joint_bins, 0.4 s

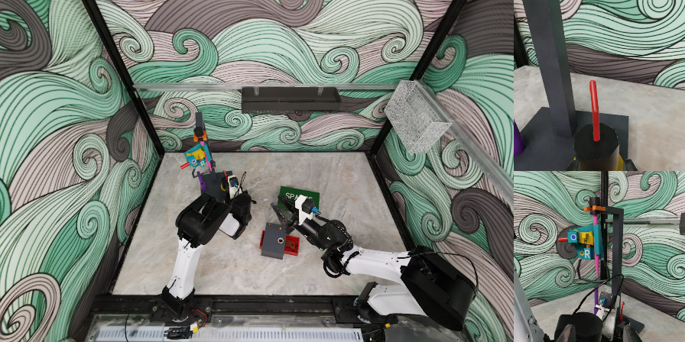R joints 46 78 23 69 -6 2, 256 -13 274, 60 76 25, 79 -62 0, 33. L joints -32 126 49 68 -55 -5, 462 172 88, 92 38 -8, 38 -93 -3, 30. Camera -123 49 879, 64 1 -77, 0 -100 0

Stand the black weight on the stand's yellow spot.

128 128 128 128 128 128 92 117 112 120 118 116 125 108
